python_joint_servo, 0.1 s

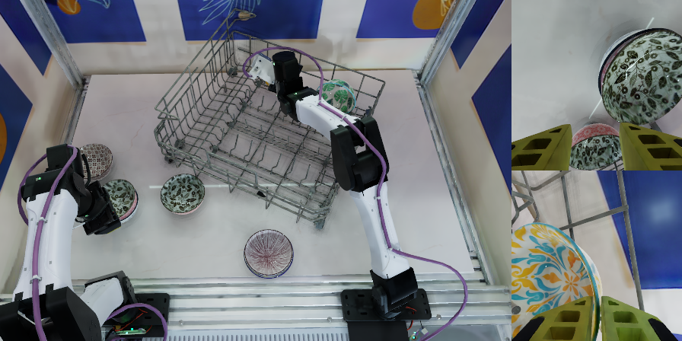R joints 24 141 114 5 21 -59, 658 -93 149, 94 1 -35, 33 -37 87, 4. L joints 16 60 49 -67 7 -101, 189 336 139, 23 -6 -97, 87 46 18, 32. Camera -179 -4 938, 52 0 -86, -2 -100 -1
right.servo_j([0.411, 2.459, 1.993, 0.089, 0.371, -1.031])
right.gripper.move(0.004)
left.servo_j([0.282, 1.041, 0.863, -1.176, 0.129, -1.766])
left.gripper.move(0.032)

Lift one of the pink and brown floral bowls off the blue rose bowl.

right.gripper.move(0.000)
left.servo_j([0.268, 1.011, 0.834, -1.118, 0.110, -1.819])
